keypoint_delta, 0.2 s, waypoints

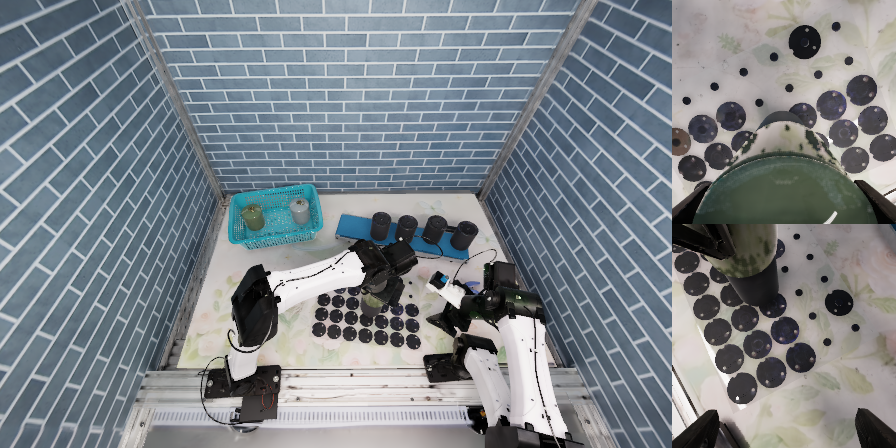R 277 735 298, -50 80 34, 57 1 82, 86. L 110 727 352, 15 95 26, 85 1 -53, 89. Camera 883, -1 78 63, 100 1 0

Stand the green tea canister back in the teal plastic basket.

R500500500497500496502500503 L500500500481500512519500488
